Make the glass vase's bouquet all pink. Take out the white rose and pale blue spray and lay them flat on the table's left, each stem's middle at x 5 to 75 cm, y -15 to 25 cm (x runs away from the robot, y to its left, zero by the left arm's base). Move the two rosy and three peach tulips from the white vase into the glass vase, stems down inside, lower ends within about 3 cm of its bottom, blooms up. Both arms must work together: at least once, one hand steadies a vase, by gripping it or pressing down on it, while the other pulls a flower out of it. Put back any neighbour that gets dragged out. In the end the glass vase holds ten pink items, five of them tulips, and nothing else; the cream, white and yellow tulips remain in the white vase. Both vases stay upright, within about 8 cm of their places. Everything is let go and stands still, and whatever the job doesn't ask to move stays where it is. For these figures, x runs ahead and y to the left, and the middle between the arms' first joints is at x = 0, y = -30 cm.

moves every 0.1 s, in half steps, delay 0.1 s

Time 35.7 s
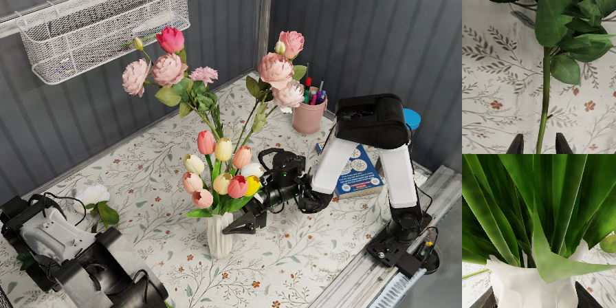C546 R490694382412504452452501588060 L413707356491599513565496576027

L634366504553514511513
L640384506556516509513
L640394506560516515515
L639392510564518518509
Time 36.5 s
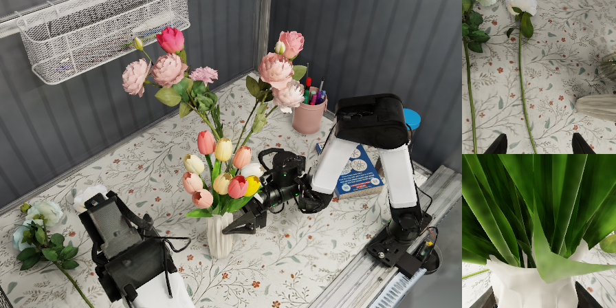C546 R490694382412504452452501588060 L458669353480573565582475552056

L618386510578526524500
L612388508578528520500
L587414508559524510500
L565438506545520504500
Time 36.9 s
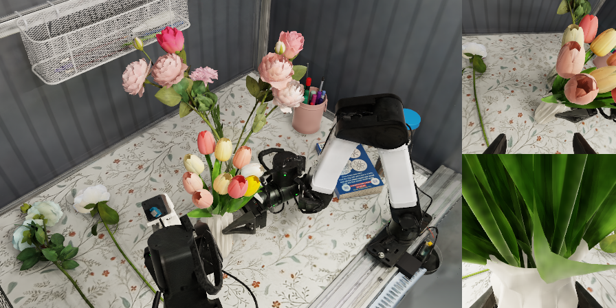C546 R490694382412504452452501588060 L481653351490541590593472523057

L529464508527510499500
L508476508519502499500
L500478508515500500500
L500480506513500499500
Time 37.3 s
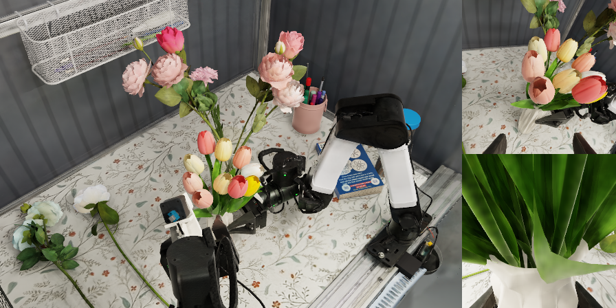C546 R490694382412504452452501588060 L487649351496532595594470514057

L500484506512500501500
L500484506512500501500
L501486504510500501500
L501486502508500500500
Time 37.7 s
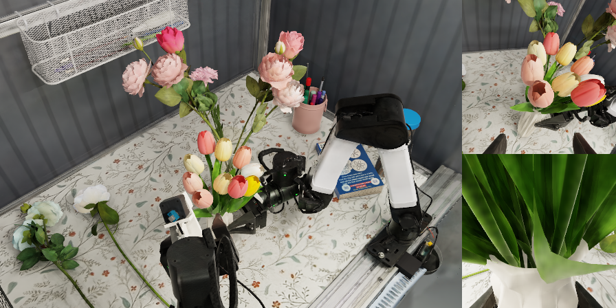C546 R490694382412504452452501588060 L487648352495530595594470514057

L502490501
hold
hold
hold
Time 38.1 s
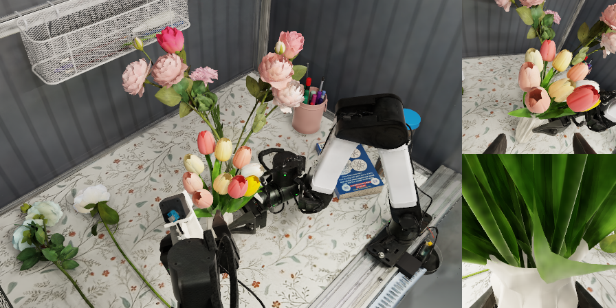C546 R490694382412504452452501588060 L487646352495526596594470513057

hold
L498502516502498501500
L493500531506498502500
L493506548
L491512556
